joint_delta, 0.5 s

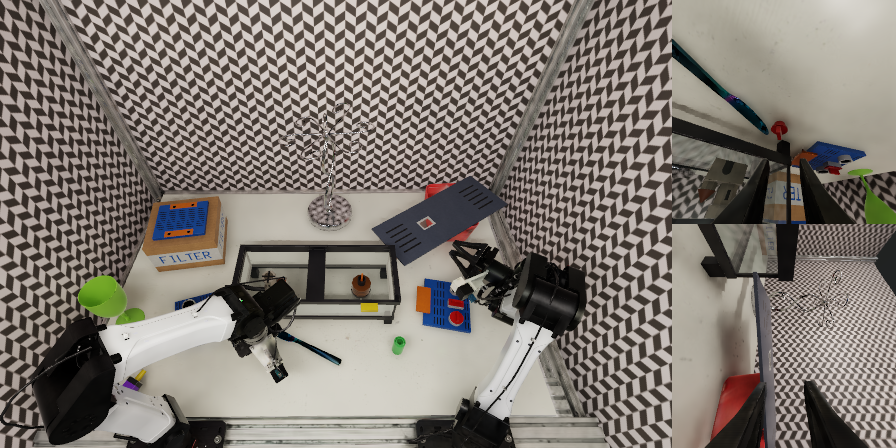R joints -30 126 47 85 -80 -85, 413 -350 123, 64 77 1, -2 1 100, 39. L joints -49 84 52 -54 -18 96, 203 152 80, 26 15 -95, -58 81 -4, 29. Camera -119 -37 889, 63 0 -78, 0 -100 -1

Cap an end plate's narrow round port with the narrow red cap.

R500500500500500500501 L504532476561474551499
